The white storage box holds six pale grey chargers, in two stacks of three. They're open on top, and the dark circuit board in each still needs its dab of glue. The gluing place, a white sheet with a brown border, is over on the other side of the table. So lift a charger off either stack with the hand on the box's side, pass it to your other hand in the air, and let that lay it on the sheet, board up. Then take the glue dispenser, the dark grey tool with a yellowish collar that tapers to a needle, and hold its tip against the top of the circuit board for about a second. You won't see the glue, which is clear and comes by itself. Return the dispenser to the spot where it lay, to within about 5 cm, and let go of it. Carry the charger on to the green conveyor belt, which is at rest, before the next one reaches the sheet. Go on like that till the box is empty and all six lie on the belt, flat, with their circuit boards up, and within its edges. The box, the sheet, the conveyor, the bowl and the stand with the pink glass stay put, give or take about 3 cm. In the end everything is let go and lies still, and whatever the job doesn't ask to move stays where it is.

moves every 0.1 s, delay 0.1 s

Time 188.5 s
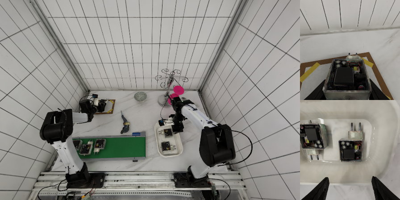C550 R538677336490599497490502599073 L395686398514546588599499485058

L489501501500494500490
L489502501500495500490
L490501501500495500490
L493501500500497500490
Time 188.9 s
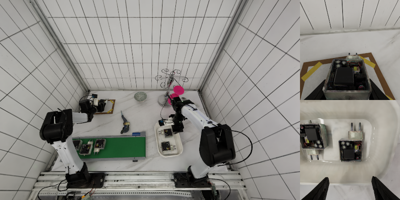C550 R538677336490599497490502599073 L394686398511546588599499488058

L497501500
hold
hold
hold
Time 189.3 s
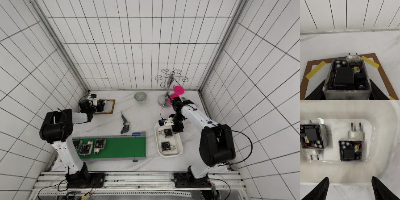C550 R538677336490599497490502599073 L392686399509546588600499490058

hold
L500506495500500500508
L498512490
L497517487
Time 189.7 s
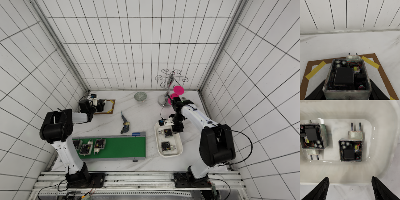C550 R538677336490599497490502599073 L392686399509545589600499490058

L496520484
L498521484
L500520485
L502517487
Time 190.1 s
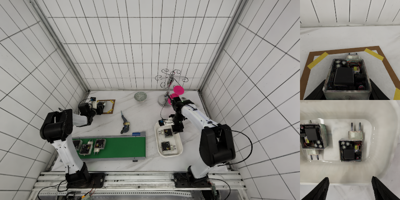C550 R538677336490599497490502599073 L390691395507546588600499493059

L503515489
L504514490
L504513491498502500500
L504512491497502500500
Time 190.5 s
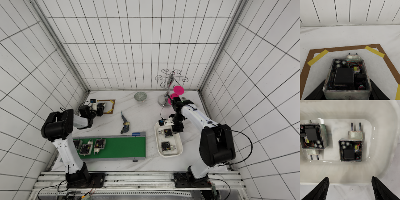C550 R538677336490599497490502599073 L390693394507543590600499492059

L504512491496502500500
L504512491496502500500
L504512491496502500500
L504512492496502500520
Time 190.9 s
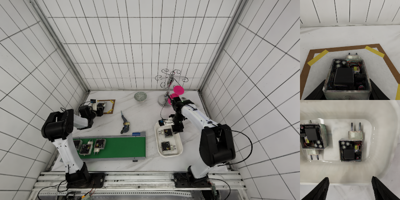C550 R538677336490599497490502599073 L390693393507542590600500492059

L503511493495502499520
L503509495496501499512
L501505498
hold
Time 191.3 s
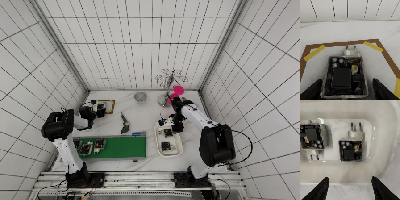C550 R538677336490599497490502599073 L391695392509545589600499491078

hold
hold
hold
L499488498
L499478495
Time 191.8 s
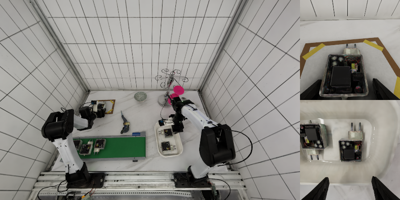C550 R538677336490599497490502599073 L391696391509546588600499491078

L502459488499499500500
L505439483499498500500
L517441483497494500496
L528458482494491499500
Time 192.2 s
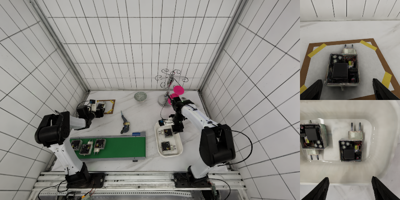C550 R538677336490599497490502599073 L392687387508548587600498491077

L533485481489489498500
L536503477484486496500
L530503477483483497500
L525496480486482498500
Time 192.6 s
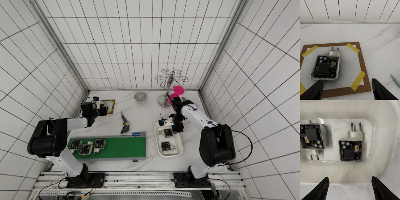C550 R538677336490599497490502599073 L405681382505557582600497496075

L526490482488482498495
L526485484489480498495
L523482487491481498495
L525481485491481498495
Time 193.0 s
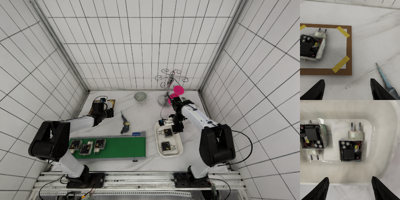C550 R538677336490599497490502599073 L417683376497570571600496508070

L525483483491480498495
L523484483491481499500
L527486482490481499495
L526491480488480499495
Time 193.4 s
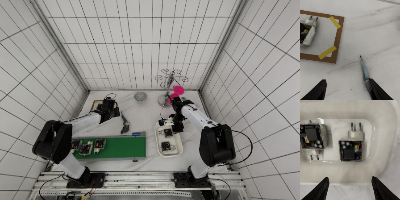C550 R538677336490599497490502599073 L429680372491577563598495520064

L523496480488481500500
L521500477487482501495
L516500478488483502495
L514498481490484502500
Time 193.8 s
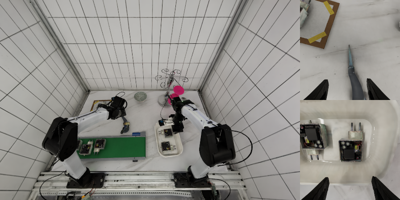C550 R538677336490599497490502599073 L440679368486584552595496532058

L508496485493487502500
L505497487494488503500
L503498489495490503500
L504499491496491503500
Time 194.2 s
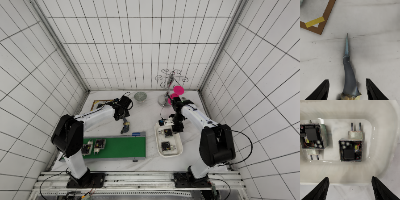C550 R538677336490599497490502599073 L446680364483589542591498541056

L503498492497493503500
L501496494499494503500
L499497497500495503500
L499499498501496503500
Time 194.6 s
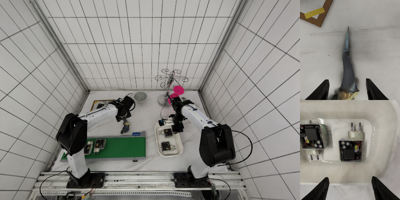C550 R538677336490599497490502599073 L448682362481591538589500545056

L499501499501497503500
L499500499502498503500
L498498499502498503500
L498497499502498503500
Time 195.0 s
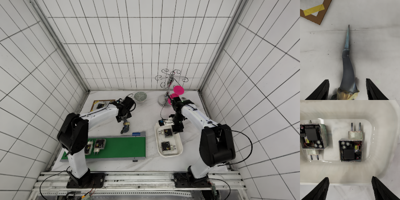C550 R538677336490599497490502599073 L448683362480591537589500546056

L497498498501498503500
L497498498501498503500
L497498498501498503500
L496498498501498503500
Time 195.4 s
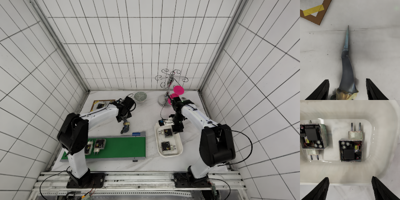C550 R538677336490599497490502599073 L448683362480591537588500547056

L496498498501499503500
L497499499
L498499499
L498500499
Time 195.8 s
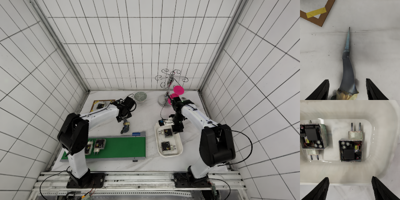C550 R538677336490599497490502599073 L448683363478589539588501548056

L499500499
hold
hold
hold
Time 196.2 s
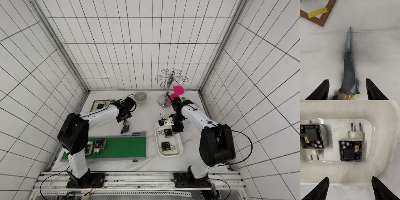C550 R538677336490599497490502599073 L447683362477589538588502548056

hold
L498508504
L495518508
L495529508
L496536509
L498534508
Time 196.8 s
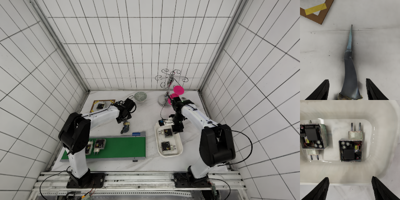C550 R538677336490599497490502599073 L446688362476590538588503548056

L500527508
L502517509
L502513509
L501509508501500498495
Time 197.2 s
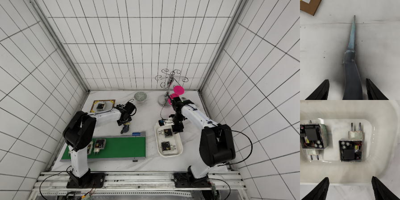C550 R538677336490599497490502599073 L446696362476590537588503548056

L500507506501500499495
L499505504
L499504504
L498504503
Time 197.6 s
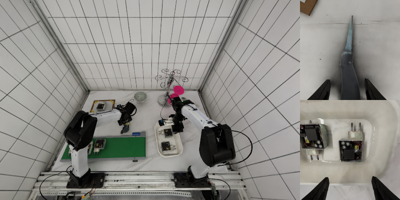C550 R538677336490599497490502599073 L446697363477589538588502548052

L499504503
L499504503
L499504501
hold
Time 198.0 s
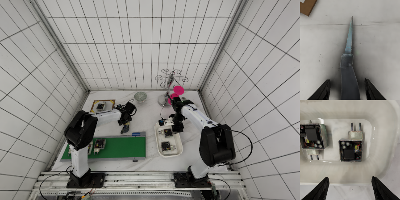C550 R538677336490599497490502599073 L446698364477589538588502548052

hold
hold
L500500500499500499490
L500500500499500499490
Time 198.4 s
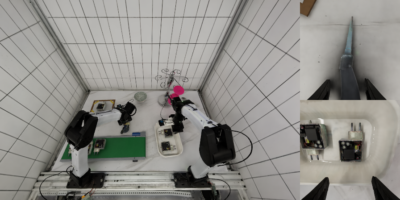C550 R538677336490599497490502599073 L446698364477589539588502548050

L500500500499500500495
hold
hold
hold
L502499500500500500477
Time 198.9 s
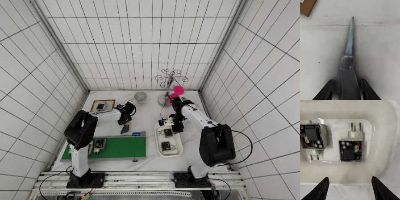C550 R538677335490599497490502599073 L446698364477590538588502548043

L502499500500500500477
L501500499500500500486
L501500500500500500486
L501499500500500499486
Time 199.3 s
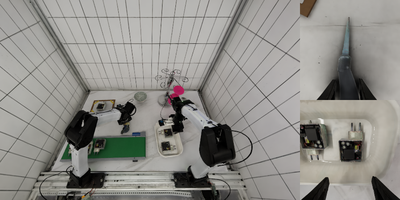C550 R538677335490599497490502599073 L446698364477590538588502548034

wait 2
L501489500
L501478500
L499457500
L496437503
L484434507502500497490
L472435511502499496490
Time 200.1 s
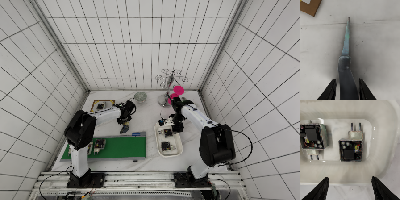C550 R538677335490599497490502599073 L445693363476591533588506547034

L461445511501499496490
L455460508499500497490
L457469506498502496490
L459471507498504495490
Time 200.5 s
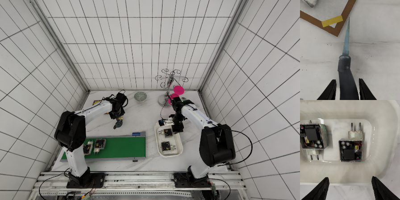C550 R538677335490599497490502599073 L433683366478593528586505551034

L474471508502504496490
L474468510503504496490
L472468511503504495490
L465467513502504494490
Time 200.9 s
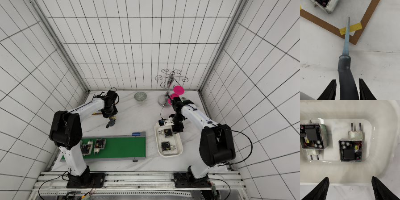C550 R538677336490599497490502599073 L422682366481596521586506550034

L470470512504503496490
L471473510503503497490
L476478507502504497490
L477479508501504497490
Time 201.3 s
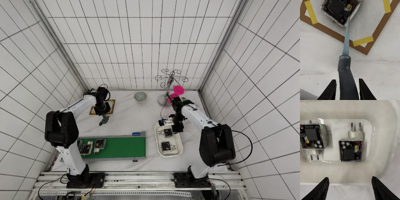C550 R538677336490599497490502599073 L411679368485597518586504551034

L477481509502503498490
L479488508501503499490
L485493505500503499490
L488494505501503498490
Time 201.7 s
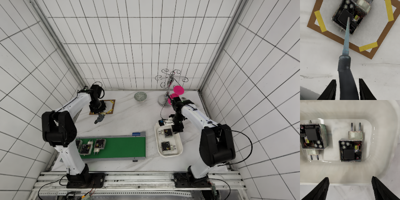C550 R538677336490599497490502599073 L404676370487598517587503550034

L489493506502502498490
L490490506503502499490
L493492507504501500490
L496494507504502500490
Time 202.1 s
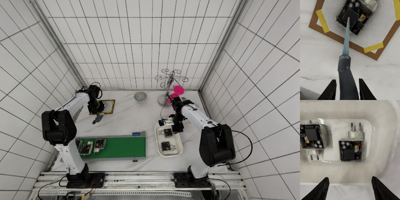C550 R538677336490599497490502599073 L401678369489598515587503549034

L497497507504501500490
L497498506504501500490
L497497505504501500490
L497496504503501500490
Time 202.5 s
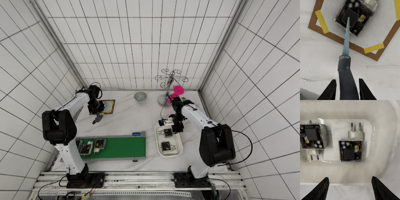C550 R538677336490599497490502599073 L401678370489598515588503548034

L497495503503500500490
L497495503
L497495503503500500490
L497495503
L498495502
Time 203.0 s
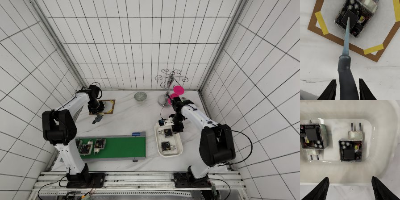C550 R538677336490599497490502599073 L401679370489598516588502548034

L499495501
L500495501
L501494501
L500494501
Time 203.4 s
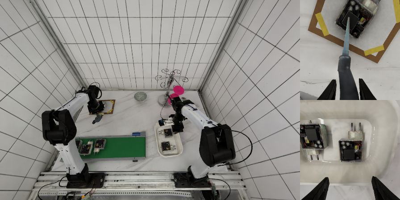C550 R538677336490599497490502599073 L400679371489598516588502548034

L500495501
L500495501
L500495501
L500495500
L500496500
L500498500
hold
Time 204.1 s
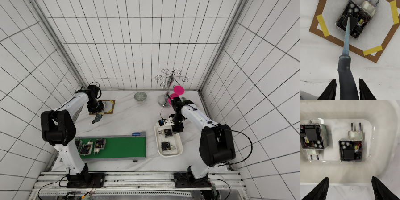C550 R538677336490599497490502599073 L400677371489598517588501548034

hold
hold
L502507499
L503512499
L503511499
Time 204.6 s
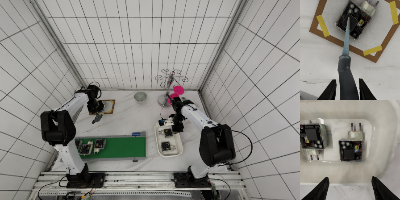C550 R538677336490599497490502599073 L400678371489598517588501548034

L503510501
L503509503
L503509502
L502510501
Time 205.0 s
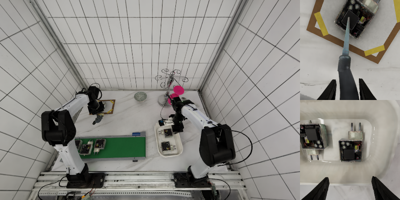C550 R538677336490599497490502599073 L400680370489598518588501548034

L502510501
L502510501
L502509501
L502509501
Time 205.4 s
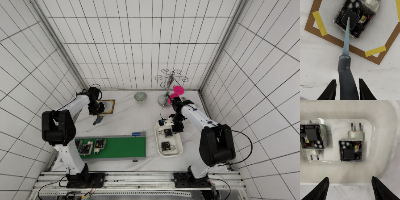C550 R538677336490599497490502599073 L400682370489598518588501548034

L502509501
L503509500
L503509499
L503509499
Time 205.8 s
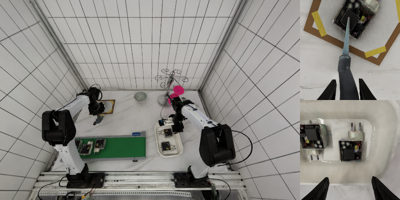C550 R538677336490599497490502599073 L400682370489598519588501548034

L502509499498500500490
L502508499
L502508499
L503508499
L503509499
L503508499
L502508499
L502508499
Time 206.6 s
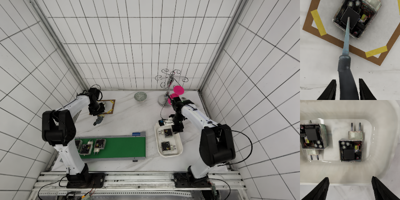C550 R538677336490599497490502599073 L400683370489598518588501548034

L501507499
L501507499
L501506499
L501506499
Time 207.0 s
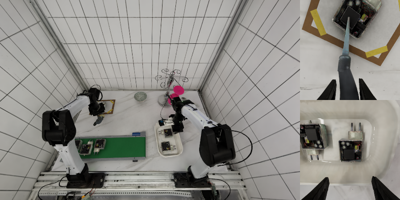C550 R538677336490599497490502599073 L400684370489598518588501548034

L501504499
L501503500
L501503500
L500503500
L500503499
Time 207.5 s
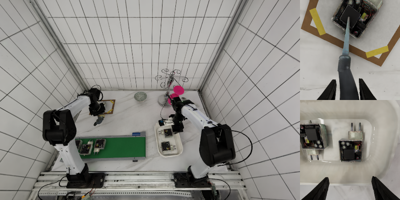C550 R538677336490599497490502599073 L401684370489598518588502548034

L500502499
L500502499
L500502499
L500502499
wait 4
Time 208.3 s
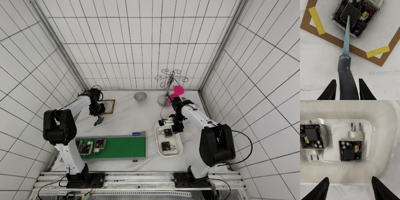C550 R538677336490599497490502599073 L401685370488598517588502548034

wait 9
L501489499
L502478497
L515470494501500500490
L528462493504500501490
L540467496508501502490
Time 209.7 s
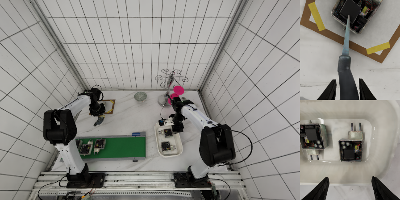C550 R538677336490599497490502599073 L403684368489598514588503548034

L545470498512500503490
L541476499513498504490
L537483500513496504490
L535486502514496504490
